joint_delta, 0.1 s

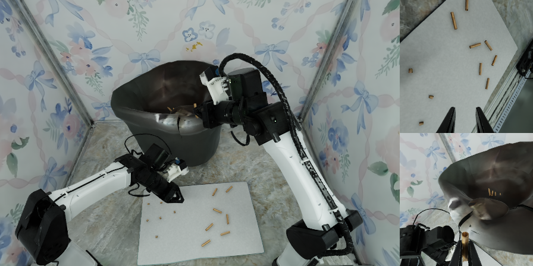R joints 29 94 123 -56 -21 9, 351 -48 442, 55 71 -44, 64 -70 -32, 6. L joints -35 93 69 -49 30 0, 234 36 129, -9 -56 -83, -62 -62 48, 24. Camera -115 -73 876, 66 3 -75, 0 -100 -4

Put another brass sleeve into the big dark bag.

R506573581484579457494 L486561548447415535501
